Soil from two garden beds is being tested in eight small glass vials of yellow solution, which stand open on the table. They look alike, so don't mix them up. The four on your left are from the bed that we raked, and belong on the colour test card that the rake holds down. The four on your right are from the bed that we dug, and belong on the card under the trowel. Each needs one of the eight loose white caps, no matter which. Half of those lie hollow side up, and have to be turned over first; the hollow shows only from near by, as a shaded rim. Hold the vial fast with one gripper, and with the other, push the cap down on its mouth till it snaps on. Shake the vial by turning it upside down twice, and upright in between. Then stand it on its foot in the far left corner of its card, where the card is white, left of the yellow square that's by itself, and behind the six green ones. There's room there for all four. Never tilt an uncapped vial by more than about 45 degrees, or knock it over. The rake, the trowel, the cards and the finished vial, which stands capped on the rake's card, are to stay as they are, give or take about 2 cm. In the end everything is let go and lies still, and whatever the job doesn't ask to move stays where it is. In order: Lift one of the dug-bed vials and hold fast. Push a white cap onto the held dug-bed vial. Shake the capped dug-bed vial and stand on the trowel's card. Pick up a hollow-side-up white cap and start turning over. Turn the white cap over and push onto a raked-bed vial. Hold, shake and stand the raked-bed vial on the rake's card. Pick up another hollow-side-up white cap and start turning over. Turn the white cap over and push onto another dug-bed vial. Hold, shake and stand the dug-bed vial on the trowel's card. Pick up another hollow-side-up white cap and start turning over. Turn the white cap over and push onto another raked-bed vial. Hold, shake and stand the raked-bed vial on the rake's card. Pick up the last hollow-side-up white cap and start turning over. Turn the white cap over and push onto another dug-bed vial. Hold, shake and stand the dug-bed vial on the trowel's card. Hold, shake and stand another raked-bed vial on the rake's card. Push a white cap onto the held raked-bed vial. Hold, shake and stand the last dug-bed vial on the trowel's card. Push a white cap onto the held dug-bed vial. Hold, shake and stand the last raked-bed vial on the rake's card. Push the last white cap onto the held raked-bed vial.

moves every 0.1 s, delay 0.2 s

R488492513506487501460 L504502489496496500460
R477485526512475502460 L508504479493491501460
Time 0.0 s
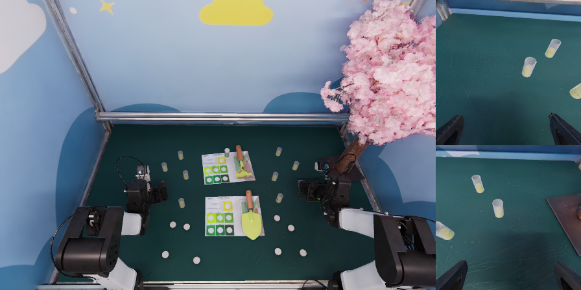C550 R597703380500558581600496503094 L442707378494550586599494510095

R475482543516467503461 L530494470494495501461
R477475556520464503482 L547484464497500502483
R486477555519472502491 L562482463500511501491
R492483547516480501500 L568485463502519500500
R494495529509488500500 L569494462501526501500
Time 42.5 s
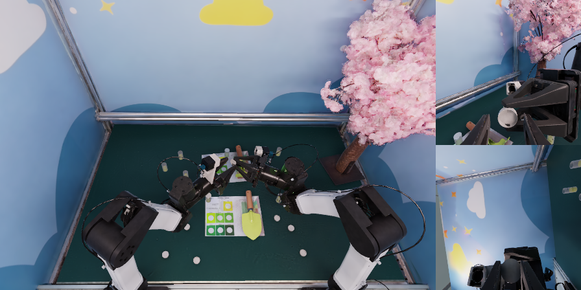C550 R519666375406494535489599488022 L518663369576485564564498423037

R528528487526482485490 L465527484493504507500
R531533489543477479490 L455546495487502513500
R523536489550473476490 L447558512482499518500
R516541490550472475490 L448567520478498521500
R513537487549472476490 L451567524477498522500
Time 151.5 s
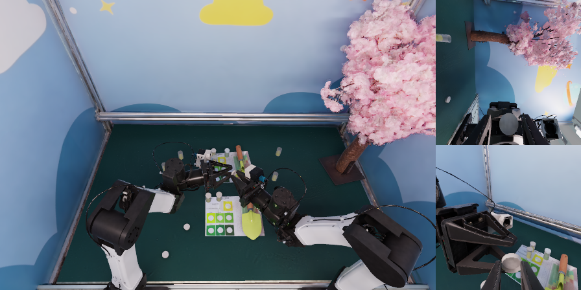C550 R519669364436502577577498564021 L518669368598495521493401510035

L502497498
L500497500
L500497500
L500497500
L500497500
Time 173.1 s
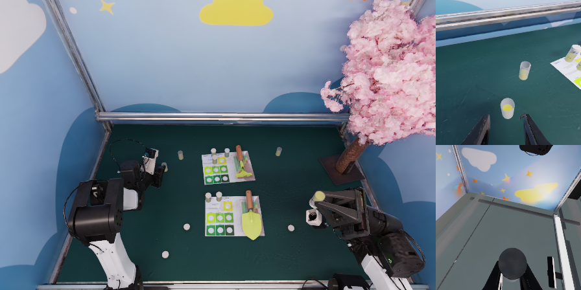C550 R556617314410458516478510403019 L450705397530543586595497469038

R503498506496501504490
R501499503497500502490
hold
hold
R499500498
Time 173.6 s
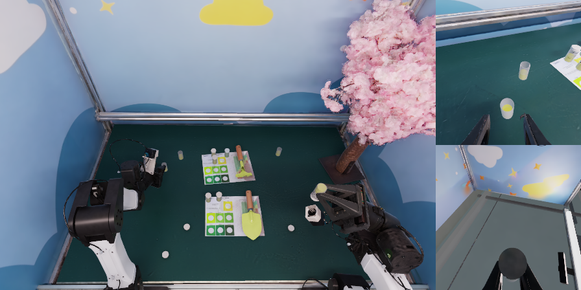C550 R557616317414454521476502403019 L450705397530543585595497469038

R499500497
R499500497
R499495517480493512490 L500505506502500501500
R500490537459487525490 L501509513504499501500
R497488553443480534490 L503518517504499501500
R497488564435478538490 L503519520504499501500
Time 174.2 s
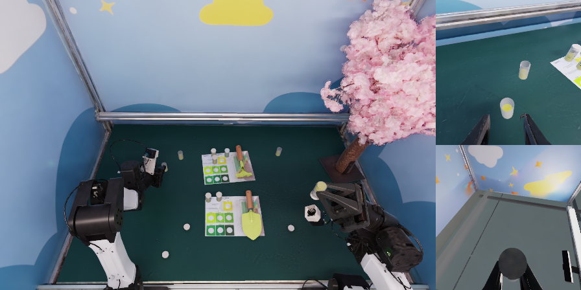C550 R557616318415452522479493402019 L450706397530543585595497469038

R492493566434479539490 L503511521505499501500
R488497564434480539490 L502505521506499501500
R481508563433481538490 L501500518506499501500
R477517565432483538490 L501499515504499501500
R470530562432486538490 L500497511503498501500
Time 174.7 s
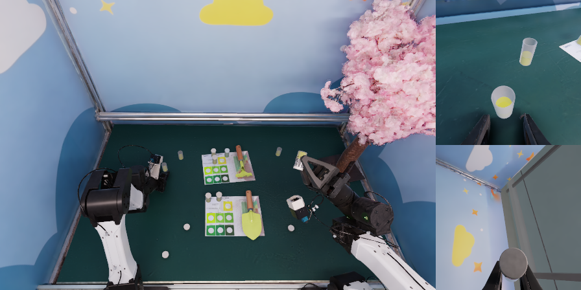C550 R551616340429445544522423440019 L451719400531546583594495467038

R465541558431489537490 L499497508
R458553549431494536490 L499497506
R455560542432498534490 L499497506
R453567529436504532490 L499497506
R454572521440508529490 L499497506
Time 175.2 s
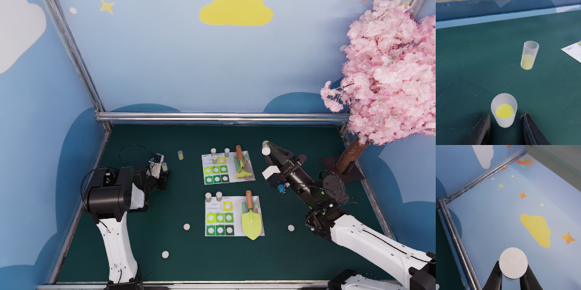C550 R535632361437472573559422521019 L452719402531544584594496467038

R458575507445514526490 L499497505
R460574499450518524490 L499497504
R464571487457523521490 L499497503
R466569479463525519490 L499497502
R467566475471523517490 L500498501
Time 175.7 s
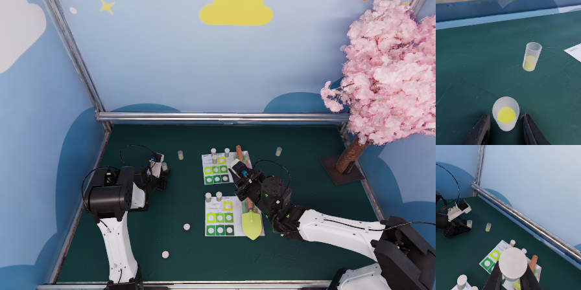C550 R515664365449519584578470555019 L451719403529544585595497469038

R467562475477521515490
R471555488486513513490
R474547499494507512490
R481538508498503510490
R483530512501501510490
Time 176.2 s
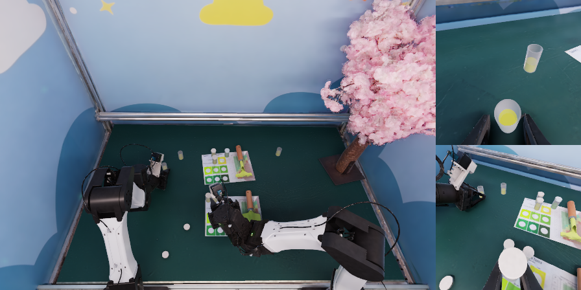C550 R502695354465545582590492543019 L451719403529543585595497469038

R484519513502500510490
R485515513502499510490
R485510511502499510490
R484507509502498509490
R483504506502497509490
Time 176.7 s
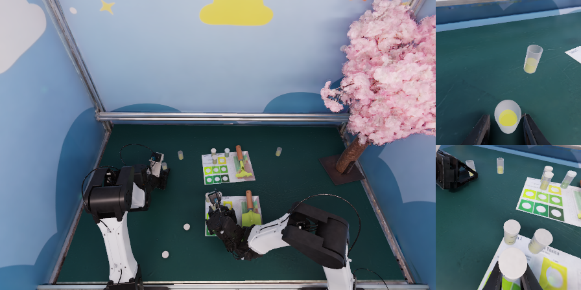C550 R501712357469547582592492539019 L451718403529543585595497469038

R483502505502497509490
R485501504501497508490
R486501504501497507490
R486498504501497507490
R486498503500497507490
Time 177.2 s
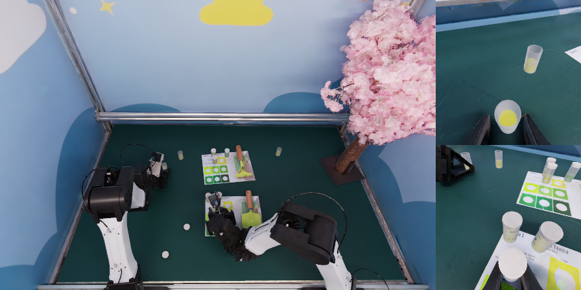C550 R501717358469547583592493539019 L451718403529543585595497469038

R487498502500497506490
R488498502500497506490
R488498502500497506490
R488498502500497506490
R489498501500497505490
R492498500500498504490
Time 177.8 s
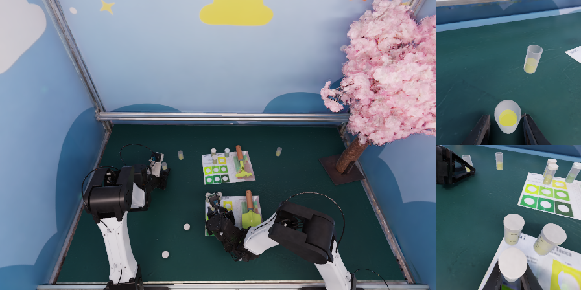C550 R500717359467545583592495539019 L451718403529543585595497469038

R495498500
R498498500
hold
hold
hold
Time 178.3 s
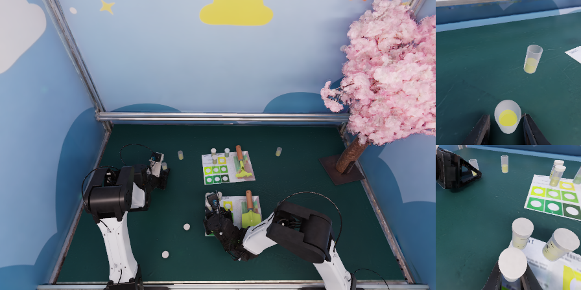C550 R498717359464544582591498541019 L451718403529543585595497469038

hold
R501501500500500499518 L501500500500501500471
R501502500499500499518 L501500500500500500471
R502503499499500499513 L501500500500500500485
R503503497 L501500500500500500491
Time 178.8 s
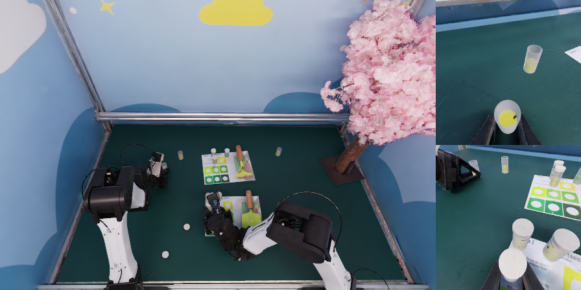C550 R498716359464544582591499541028 L451718403529543585595497469022

R506501491 L501500500500500500491
R510498486499501498500 L501500500500500500491
R514495480499501497500
R515488476500501497500
R507473474500497497500
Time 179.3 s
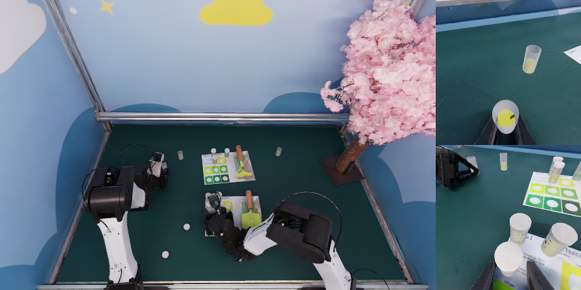C550 R499718357464546582591498541035 L452718403530543585595497469019

R501464475500493497500
R475467458500476497500
R452477439500458497500
R439497423499447494500
R437508418499444493500
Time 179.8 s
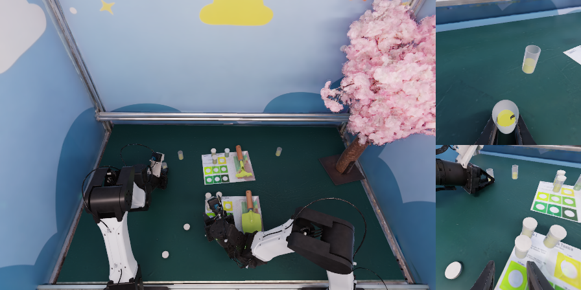C550 R496707347454544577586500551035 L452718403530543585595497468019

R439508424499447495500
R439509430500450496500
R449509445500461498500
R460510458501470498500
R475514475501483497500
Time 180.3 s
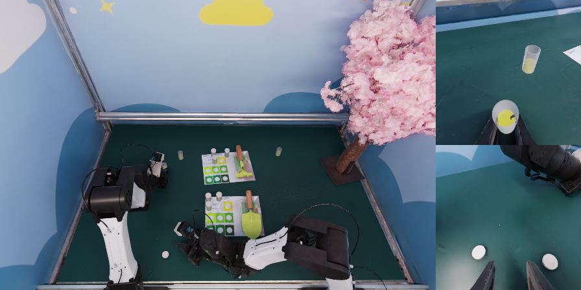C550 R471708323420548537542499591035 L452718403530543585595497468019

R484516488501492497500
R493513493501496497500
R498510494501497498500
R499504494501497498500
R499502494501497499500
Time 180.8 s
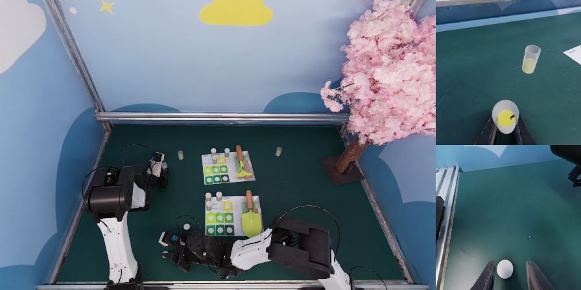C550 R462711317416548525527499596035 L452718403530543585595497468019

R499502494501497499500
R499502494501497499500
R499502494501497499500
R499502495
R500502497
R500502499
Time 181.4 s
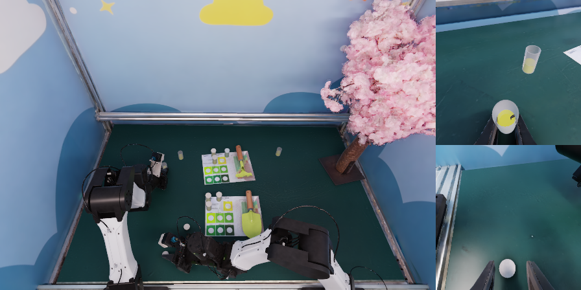C550 R462712316415548523525498597035 L452718403530543585595497469019

R501502500
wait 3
R498506501 L509496492496507500490
R496511501500501502500 L518491483492514499490
R495515501500501501500 L542481462493535498490
R495514501 L563471445495554497490
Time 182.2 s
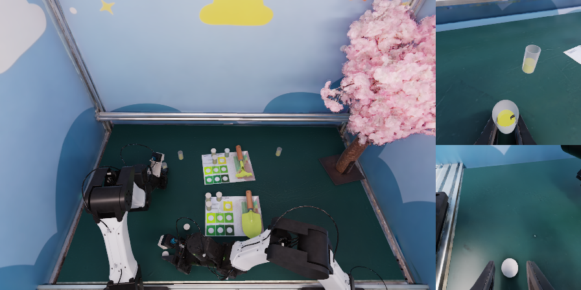C550 R462713315416549522524498597035 L452718403531544584594497467019

R495507502 L571473433497563496490
R494500502500501503500 L571479427496565495490
R497499502 L566479434497561494490
R499499502 L562475439498557494490
L551475453499546494490
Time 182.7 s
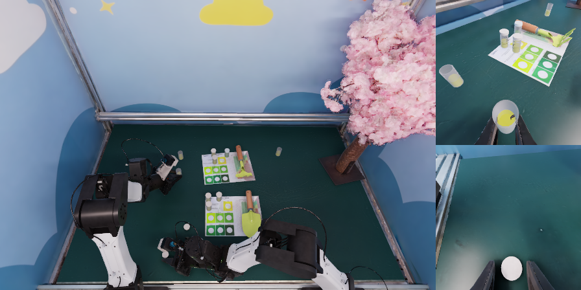C550 R461719315416550522524498597035 L472709387571547552561495421019

L539480463498536495490
L527490475497524496490
L519495485496516497490
L511496488495510497490
L506496490495506496490
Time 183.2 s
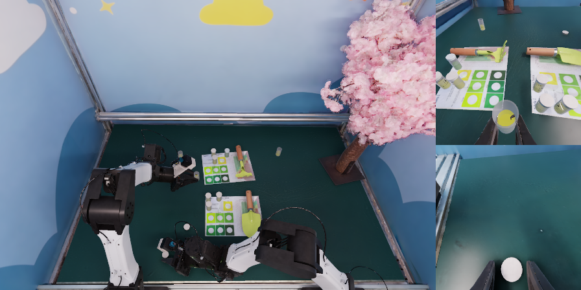C550 R460719315416549522524498597035 L488701378588545516517501402019

L503496490495504496490
L503497490494503495490
L503497490494503495490
L503497491494503495490
L502497492495502496490
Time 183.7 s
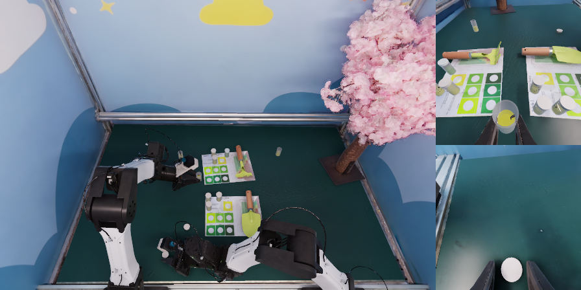C550 R460719315416549522524498597035 L490701377588546512513502401019

L501497495497501497490
L500497497
hold
hold
hold
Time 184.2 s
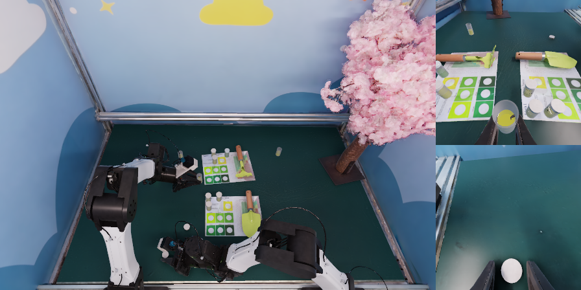C550 R460719315416549522524498597035 L491700375590543508510497401019

hold
hold
R500501500500500500473
R500501500500500500473
R500501500500500500486
R500501500500500500488
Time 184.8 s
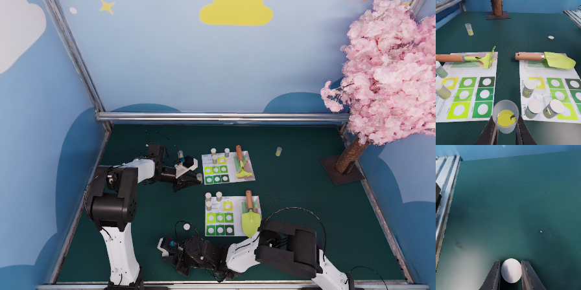C550 R460719315416549522524498597023 L491700375590542508510497401019

R500501500500500500488
R500501500500500500488
hold
hold
R504492497500497497490
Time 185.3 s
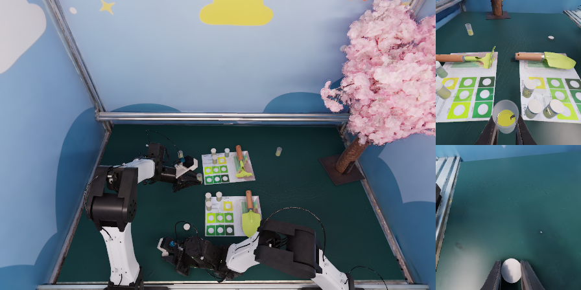C550 R460719315415548522524498597022 L491700375590542508510497401019

R507483494499494495490
R523471507500490496490
R539458519500487498490
R553454538501488500490 L500500503500499501490
R558457545501488501490 L500499507501498501490
R559466540500487500490 L513499514501495501490
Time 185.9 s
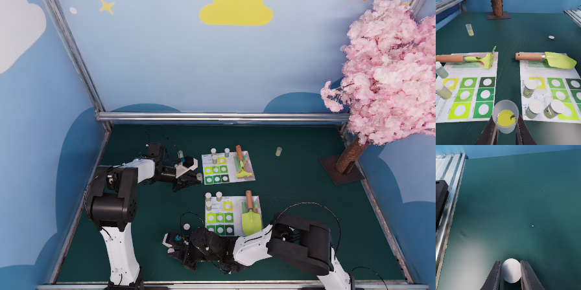C550 R468713320416552516519499598022 L491700375590542508510497401019

R561474533499485498490 L527498520502494500490
R562476530498485498490 L551501517501495500490
R562475529498485499490 L569502514500496499490
R562472528497485500490 L565504509499498500490
R559469528497486501490 L553508506498498501490
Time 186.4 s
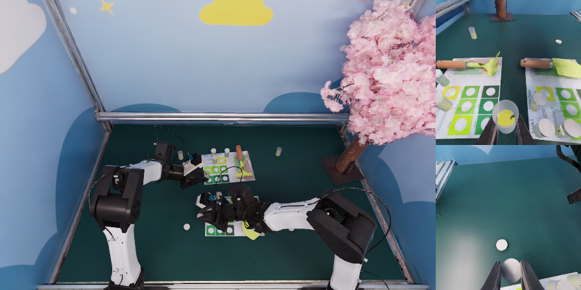C550 R492701344415552513515500599022 L501700378590542510512498401019

R556463531498487502490 L534510507498498502490
R556460531498488503490 L523507509500499502490
R548459542501491503490 L514503511
R539463551502494504490 L508503511
R509485538502496503490 L505505509
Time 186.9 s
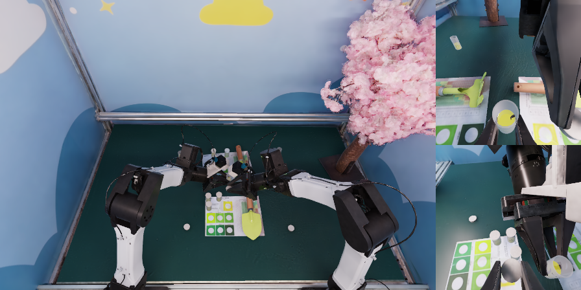C550 R516690368415551510511500599022 L519700376590543506509496400019

R484503519501498502490 L504506508
R476517494497496501490 L504505508
R478517487496495500490 L504505508
R491511491497497500490 L503505507
R498506494 L502503504
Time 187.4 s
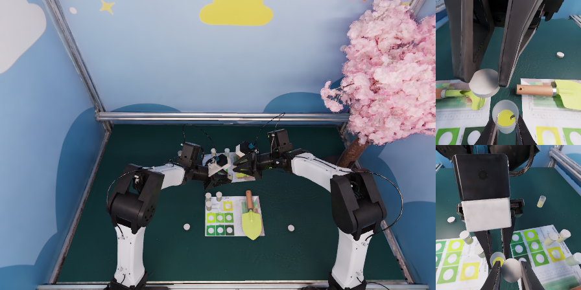C550 R518687382413548511509495599022 L520700377590543507509496400019

R501503495 L501500502
R501502495
R501502494
R501503494
R501502494
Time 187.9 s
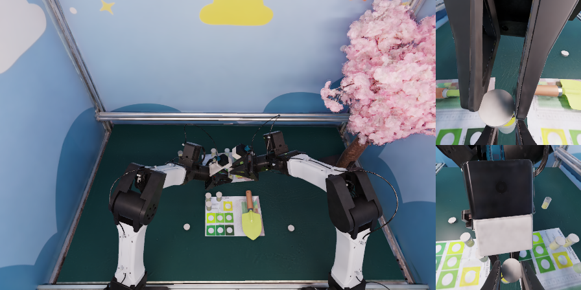C550 R516688382413548509508495600022 L520702378590543508510497401019

R501501495
R501500496
R501499497
R500498497
R500497498
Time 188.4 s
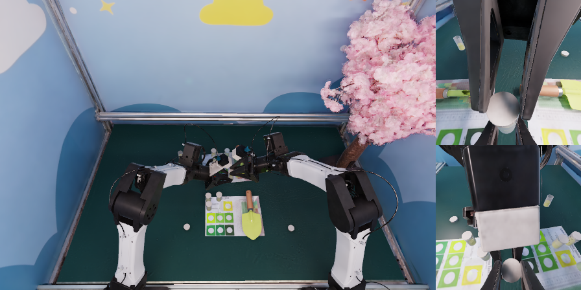C550 R517689381413549509508496600022 L520702378590543508510497401019

R500497499
R500497499
R499497500
R500497500
R500497500
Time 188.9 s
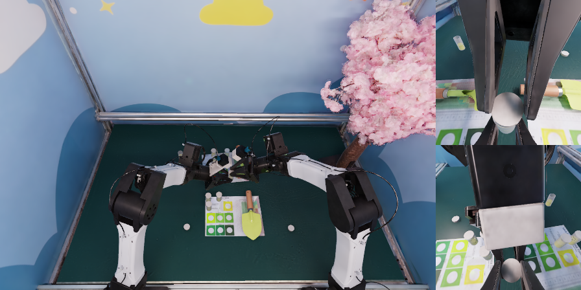C550 R517690380413549507507498600022 L520702378590543508510497401019

R500497500
R500498501
R500497501
R500498500
R500498501
R500497501
R500498501
R500498501
R500500501
R500502502
R500505504 L500500498499500499490
R500509506502501500490 L501501496498501499490
R501511505 L502498497499501499490
R502513504500502499490 L502496497500502498490
R503516502498502498490 L501494499501501498490
R503517502497502497490 L501493501502501498490
R504519501496502496490 L500491503503501498490
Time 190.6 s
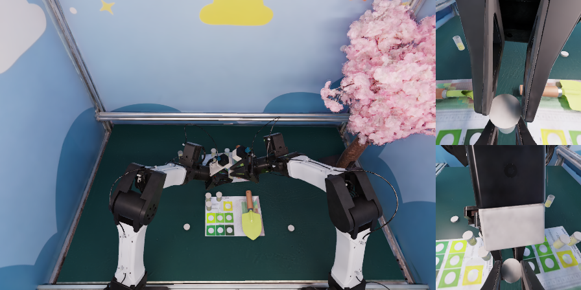C550 R517690380413548508507497600022 L521702378590543508510497401019

R505521500495502496490 L499490505503500497490
R507526499494503494490 L500485505505501496490
R508532498492503493490 L501480505506502495490
R509538496491504491490 L503474506508503493490
R510544494489504489490 L505468507510503492490
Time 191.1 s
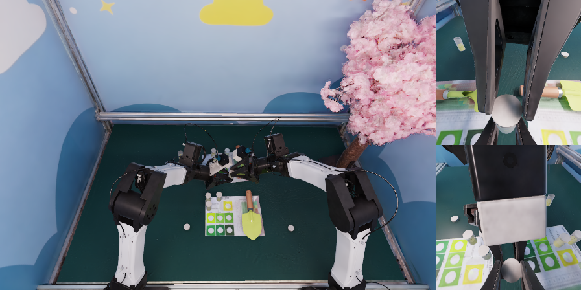C550 R517690380413548508508497600022 L521701378590543508510497401019

R510542494489504490490 L504471507510503493490
R510542494489504490490 L504471507510503493490
R506529497493503494490 L501483505506501496490
R502517500497501497490 L498496503502499499490
R503517500496501497490 L498495503
R503518500496501497490 L499495503
R503518500496501497490 L499495503
R503518500496501497490 L498495503
R503518500496501497490 L498495503
R503518500496501497490 L498495503
R503518500496501497490 L499495503
R503517500496502497490 L499495503
R503516500496502496490 L499494503503500499490
R503514499497502496490 L500493502503501498490
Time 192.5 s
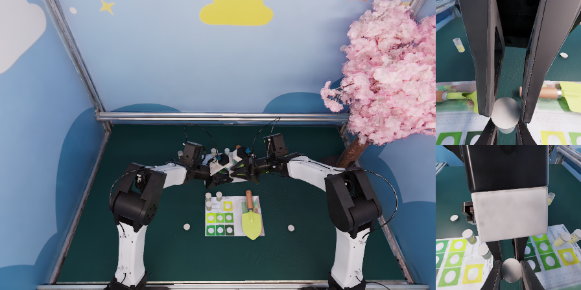C550 R517691380413548508508498600022 L521701378590543508510497401019

R503511499497502496490 L500493502503501498490
R503510499497502497490 L500492502503501498490
R503510499497502497490 L500492501503501498490
R500496499501499500517 L497506497498500501490
R497483498504497504517 L493519493494499505490
R507475493504495504513 L473511492500500504490
